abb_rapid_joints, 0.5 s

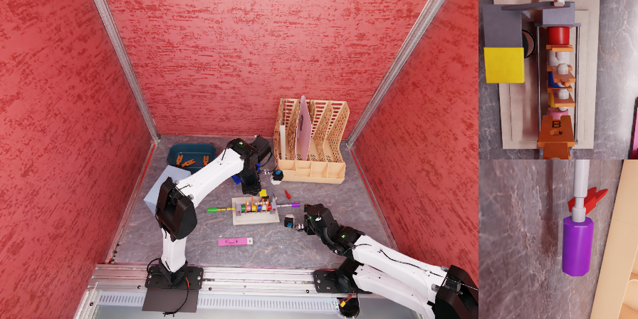R joints 41 52 18 -12 26 -66, 238 -202 85, 76 6 -65, 65 8 76, 47. L joints -41 108 105 -77 10 42, 269 23 190, 1 -24 -97, -100 -10 2, 15. Camera -135 86 872, 63 0 -77, 2 -100 2
T_ROB_R: MoveAbsJ [40.7,52.1,18.0,-12.3,25.7,-65.9], vmax, fine, tool0;
T_ROB_R: g_MoveTo 46.5;
T_ROB_L: MoveAbsJ [-41.3,107.8,104.9,-77.2,10.2,41.6], vmax, fine, tool0;
T_ROB_L: g_MoveTo 14.9;

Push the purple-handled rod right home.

T_ROB_R: MoveAbsJ [39.5,54.3,17.0,-7.1,25.4,-66.8], vmax, fine, tool0;
T_ROB_R: g_MoveTo 45.7;
T_ROB_L: MoveAbsJ [-41.3,107.8,104.8,-77.3,10.2,41.6], vmax, fine, tool0;
T_ROB_L: g_MoveTo 0.0;
